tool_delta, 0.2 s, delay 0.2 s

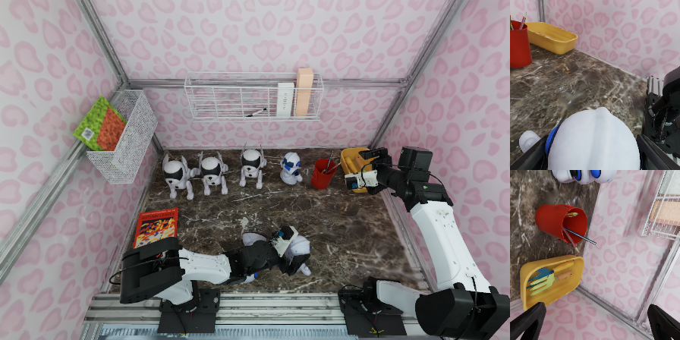R 368 591 475, -20 55 81, -25 -83 50, 96. L 134 738 252, 89 26 38, 44 -25 -86, 77. Camera 884, -1 79 62, 100 1 0

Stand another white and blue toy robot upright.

R500500500500500500501 L500498497499503500478
